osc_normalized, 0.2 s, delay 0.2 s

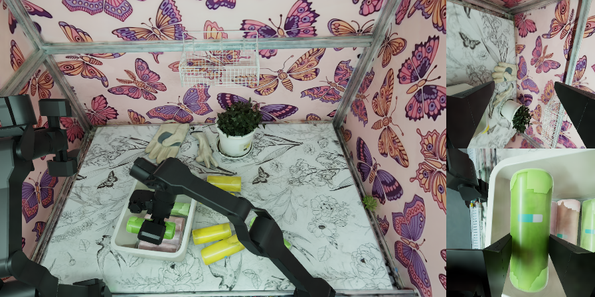R 184 151 153, -25 37 -89, 95 -9 -30, 39. L 357 340 375, 78 -2 -62, 62 -3 78, 86. Camera -121 -52 883, 63 0 -77, -2 -100 -1

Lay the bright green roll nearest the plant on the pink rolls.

[0.002, 0.006, -0.076, -0.043, 0.020, -0.001, 0.20, 0.000, 0.000, 0.000, 0.000, 0.000, 0.000, -0.99]
